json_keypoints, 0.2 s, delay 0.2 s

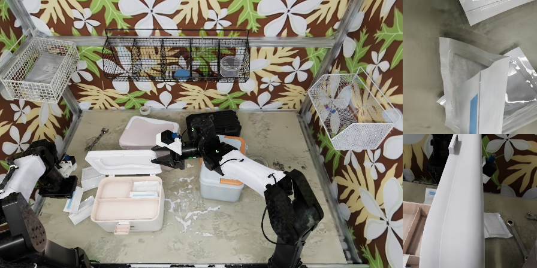R 310 89 247, -4 98 -21, 99 7 14, 42. L 240 408 92, 0 2 -100, 3 -100 -2, 3. Camera -106 -59 876, 63 0 -78, 0 -100 0
{"right": {"points": [314.6, -28.3, 272.5, 279.2, 86.7, 242.5, 340.4, 91.0, 251.1]}, "left": {"points": [240.4, 405.1, 212.2, 240.4, 396.0, 92.0, 239.7, 419.4, 92.5]}}

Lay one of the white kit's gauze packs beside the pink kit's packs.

{"right": {"points": [314.7, -28.2, 272.5, 279.7, 86.8, 242.6, 340.2, 91.1, 251.1]}, "left": {"points": [240.7, 379.5, 165.2, 242.3, 370.3, 45.1, 241.6, 390.3, 45.3]}}
